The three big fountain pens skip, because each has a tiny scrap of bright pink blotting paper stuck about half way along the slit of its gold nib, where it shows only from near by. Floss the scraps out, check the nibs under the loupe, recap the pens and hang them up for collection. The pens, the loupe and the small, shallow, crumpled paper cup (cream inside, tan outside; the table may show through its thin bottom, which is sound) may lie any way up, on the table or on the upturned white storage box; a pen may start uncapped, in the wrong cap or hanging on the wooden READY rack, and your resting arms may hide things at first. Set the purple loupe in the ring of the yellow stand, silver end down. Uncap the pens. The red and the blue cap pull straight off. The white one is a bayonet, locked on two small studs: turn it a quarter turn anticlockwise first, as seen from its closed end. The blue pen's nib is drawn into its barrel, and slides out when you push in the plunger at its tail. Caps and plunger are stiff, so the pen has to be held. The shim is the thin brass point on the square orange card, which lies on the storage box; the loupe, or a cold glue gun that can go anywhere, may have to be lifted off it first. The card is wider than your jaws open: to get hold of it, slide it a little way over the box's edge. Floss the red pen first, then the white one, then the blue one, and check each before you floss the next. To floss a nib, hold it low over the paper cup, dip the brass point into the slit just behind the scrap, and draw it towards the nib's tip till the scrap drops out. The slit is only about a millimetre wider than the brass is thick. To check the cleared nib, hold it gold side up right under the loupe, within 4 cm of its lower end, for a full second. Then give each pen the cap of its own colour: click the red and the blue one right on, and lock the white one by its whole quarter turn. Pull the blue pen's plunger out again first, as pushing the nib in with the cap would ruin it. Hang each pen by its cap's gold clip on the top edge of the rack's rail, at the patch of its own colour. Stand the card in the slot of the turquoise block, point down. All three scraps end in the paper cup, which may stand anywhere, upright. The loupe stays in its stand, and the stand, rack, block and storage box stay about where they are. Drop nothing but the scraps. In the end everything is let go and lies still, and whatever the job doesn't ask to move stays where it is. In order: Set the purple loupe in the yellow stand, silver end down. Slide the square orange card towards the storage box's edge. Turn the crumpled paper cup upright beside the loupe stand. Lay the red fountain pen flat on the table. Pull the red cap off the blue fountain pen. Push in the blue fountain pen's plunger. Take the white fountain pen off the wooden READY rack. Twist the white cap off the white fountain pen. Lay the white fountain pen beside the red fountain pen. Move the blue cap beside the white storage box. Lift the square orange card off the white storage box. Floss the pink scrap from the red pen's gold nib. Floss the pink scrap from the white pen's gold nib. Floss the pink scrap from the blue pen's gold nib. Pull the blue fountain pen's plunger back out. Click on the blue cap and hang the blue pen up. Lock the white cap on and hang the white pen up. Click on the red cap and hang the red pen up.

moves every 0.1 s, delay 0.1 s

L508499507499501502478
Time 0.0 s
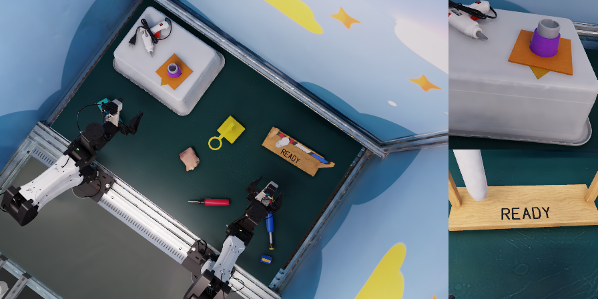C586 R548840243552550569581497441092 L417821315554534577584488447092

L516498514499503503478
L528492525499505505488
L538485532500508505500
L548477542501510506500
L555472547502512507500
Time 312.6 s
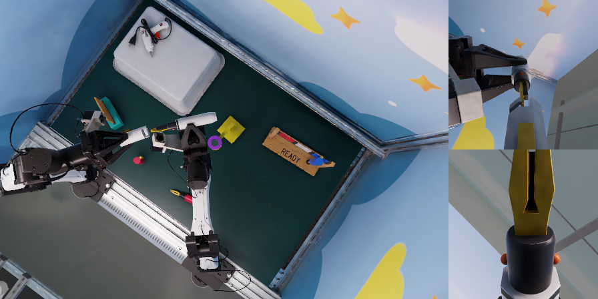C586 R480714286498409542524459412026 L445715273595504532491409540027

R484500497500496500490 L501502500
R482500497500495500490 L501504500
R480500496500495500490 L501503500
R480500496500495500490
R486500497500496500490
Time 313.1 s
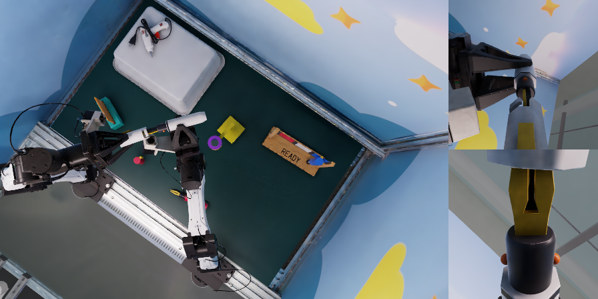C586 R473714286495409542529458414026 L445715273595506531492409540027

R493500497
R498500498
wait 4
L499499501500501498490
L499499502500503498490
R498500498 L499499502500503498490
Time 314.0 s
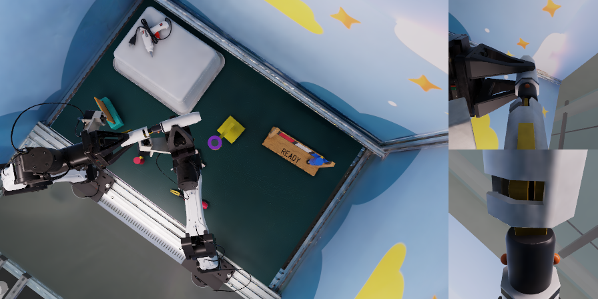C586 R471714286495409542530458414026 L445716274595506531493409540027

R498499498 L498496499500502497490
R498498497 L498496496500502497490
R498497497 L497495496500501497490
R498497497 L496495497
R498498497 L496495497
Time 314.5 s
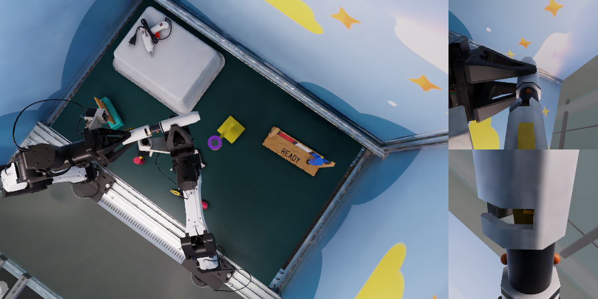C586 R470715286494410543531458415026 L446717275595506529494409540027

R495497496501498501490 L496495498
R493497496 L497495498
R491497495501497501490 L499497499
R492497495
R495497496
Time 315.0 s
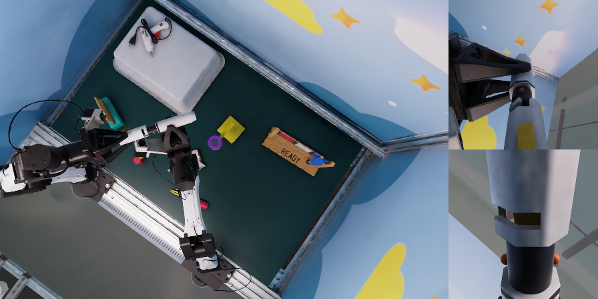C586 R468715286494410543533458415026 L444716274596504529492409540027

R495497496
R496497496 L502501500
R496497496 L502501500
R496497496 L502501501
R496497496
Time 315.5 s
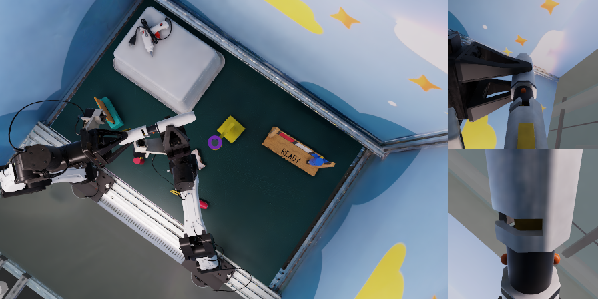C586 R467715285494410543533458415026 L444716274596504529492409540027

R497497496
R497498497
R498497497
R498498497
R498498497
R498498497
R498498497
R498498498
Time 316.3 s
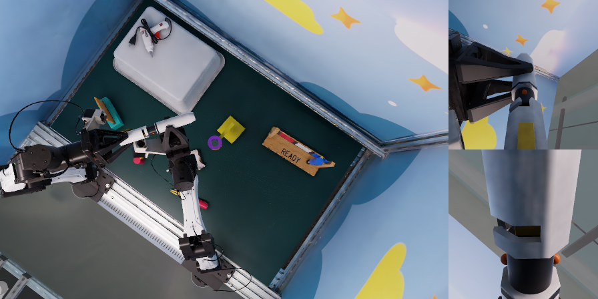C586 R467715285495410542534459415026 L444716274596504529492409541027

R499498498
R504499500
R507499501
R507499501
R505499501 L501499500
R503499500 L502500500
R503499500500500500490 L503500501501499500490
R502499500 L503500502501498500490
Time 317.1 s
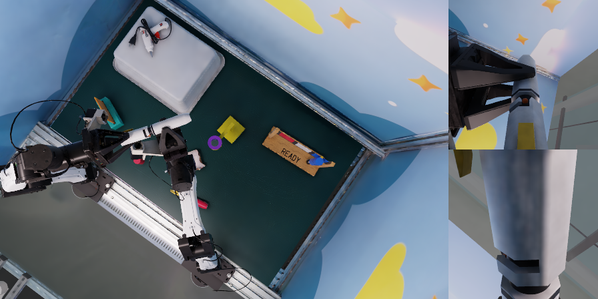C586 R465714284492409541535459416026 L445716274596504528492409541027

R501499500 L505501502501497501490
R499499499 L505502503501497501490
R498500499500499499490 L505502503501497501490
R497499499 L505502503501497501490
R497499499 L504502503501497501490
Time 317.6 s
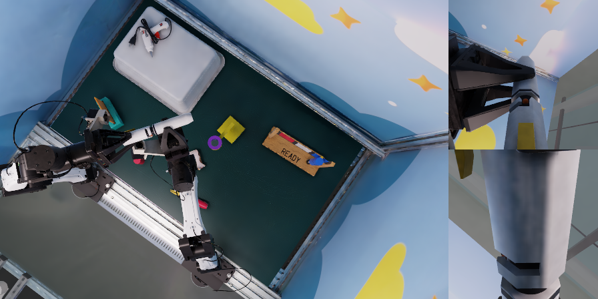C586 R466714284493409541534459415026 L446716274595504530491409540027

R497500499 L503503503501497502490
R497500499 L503503503501498502490
R497500499 L502503503
R496500499 L502503503
R497500499 L502503503
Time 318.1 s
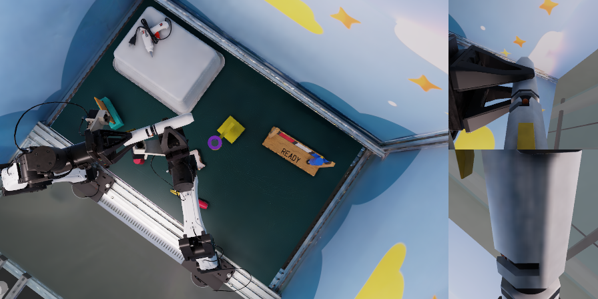C586 R466714284493409542534459416026 L447716274595504530491409540027

R497500499 L502503502
R497500499 L502503502
R496500499 L501503502
R496500498 L501503502
R496500498 L501503501
R497500498 L501503501
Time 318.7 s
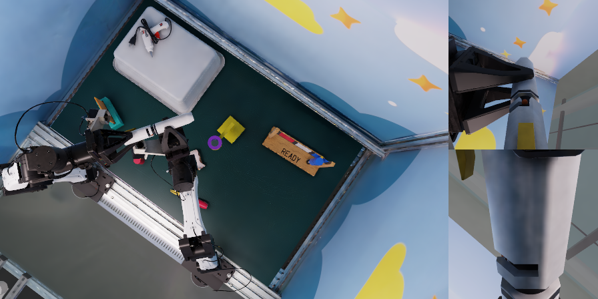C586 R466714285493410542534458416026 L447716274595504531491408539027

R497500498 L501503501
R497499498 L501503501
R497499498 L501502501
R497499498 L501502501
R497499498 L501502500
R497499498 L501502500
R497499498 L501502500
R497499498 L501502501
R498499498 L501502501
R498499498
hold
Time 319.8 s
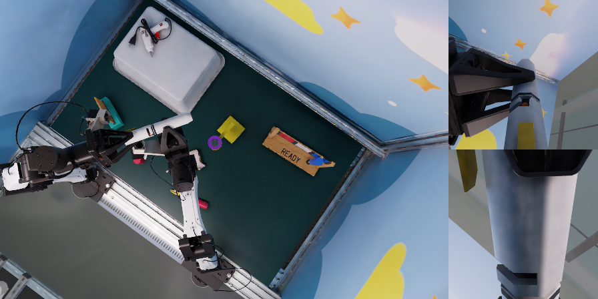C586 R465714284492410542534458416026 L447716275595504531491408539027

R502499499
R502499499
R502499499
R502499499
R502499499
R502499499
R502499499
R502499499
R502499499 L500501499509500503490
R501499499 L500501499519500506490
R500499498 L500502500533499511490
R500499498 L500501500543499515490
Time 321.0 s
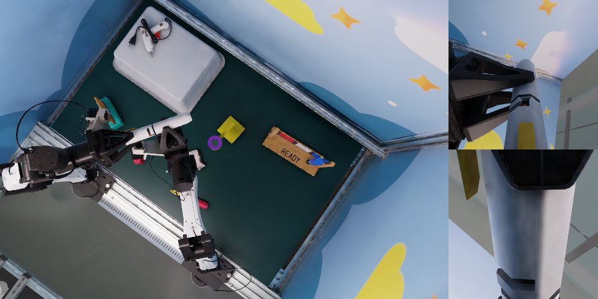C586 R465714284492410542534458416026 L447716274595504532494405530027

L500501501549498518490
L500501502553498519490
L499501502554498520490
L499500503555497520490
L499500503556497520490
